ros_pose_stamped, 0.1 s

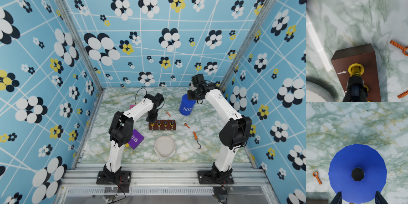R 470 -209 209, 53 0 -85, 0 -100 0, 41. L 344 72 88, 2 -1 -100, 97 -22 3, 11. Camera -116 65 884, 62 0 -78, 0 -100 -1
right_pose: {position: {x: 0.4703, y: -0.2088, z: 0.2088}, orientation: {x: 0.961, y: 0.002, z: 0.276, w: 0.002}}
right_gripper: {position: 0.0414}
left_pose: {position: {x: 0.3445, y: 0.0717, z: 0.0878}, orientation: {x: 0.781, y: 0.624, z: 0.006, w: 0.012}}
left_gripper: {position: 0.0107}

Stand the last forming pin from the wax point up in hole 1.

right_pose: {position: {x: 0.4705, y: -0.2089, z: 0.2088}, orientation: {x: 0.961, y: 0.002, z: 0.276, w: 0.002}}
right_gripper: {position: 0.0420}
left_pose: {position: {x: 0.3447, y: 0.0706, z: 0.0772}, orientation: {x: 0.781, y: 0.624, z: 0.003, w: 0.010}}
left_gripper: {position: 0.0000}
